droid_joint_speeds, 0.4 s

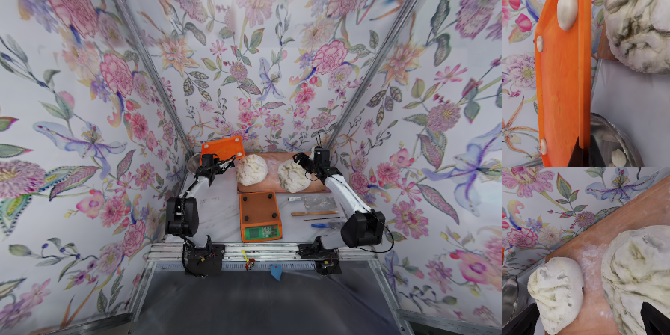R joints 5 85 73 -22 -9 39, 440 -236 257, 80 23 -55, -18 -78 -60, 92. L joints -2 93 63 2 13 77, 482 248 203, 86 -25 -45, -50 -19 -85, 3. Camera -127 59 893, 63 0 -78, 0 -100 0

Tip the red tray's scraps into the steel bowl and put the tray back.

[0.00, 0.00, 0.00, 0.00, 0.00, 0.00, 0.00, 0.00, 0.00, 0.00, 0.01, 0.01, -0.01, 1.00]
